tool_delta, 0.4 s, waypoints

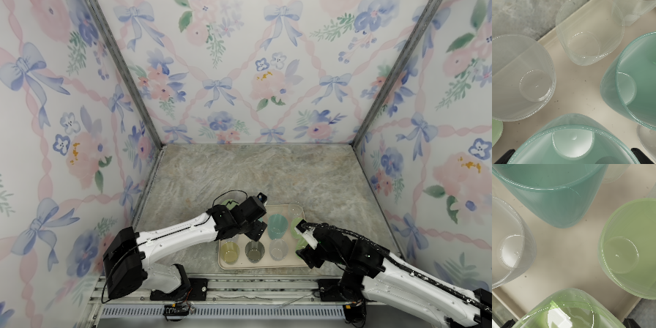R 215 777 248, -40 83 39, 71 1 70, 72. L 27 738 325, 35 84 42, 78 -2 -62, 78. Camera 873, 0 77 64, 100 0 0

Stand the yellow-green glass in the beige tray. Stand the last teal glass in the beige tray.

R496500513500500500459 L492500518500498500459
